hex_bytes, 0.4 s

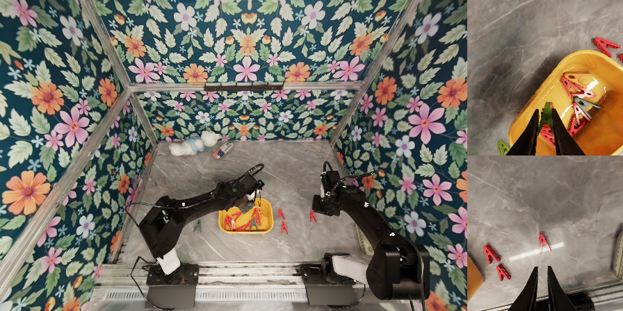R 370 800 341, 6 98 18, 95 -1 -30, 15. L 45 802 384, 23 91 35, 61 15 -78, 19. Camera 904, -1 77 63, 100 1 0

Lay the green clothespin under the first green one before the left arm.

800800800800800800DB47FE7FD7FC8027F8801EDA
